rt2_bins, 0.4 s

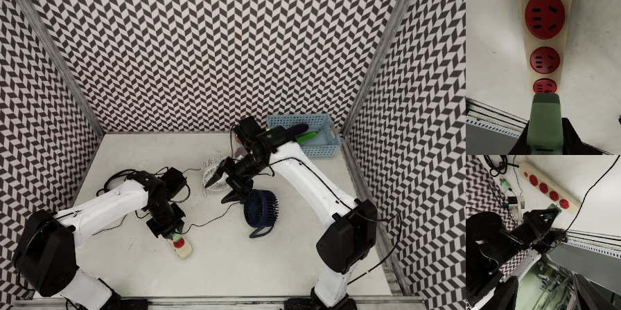R 253 -5 269, -20 71 -67, -42 -68 -60, 60. L 204 137 97, -15 -14 -98, 66 -75 1, 26. Camera -115 -55 875, 64 1 -77, 0 -100 -1

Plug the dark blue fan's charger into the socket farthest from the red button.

0 128 128 128 128 128 128 94 125 127 123 129 129 129 255
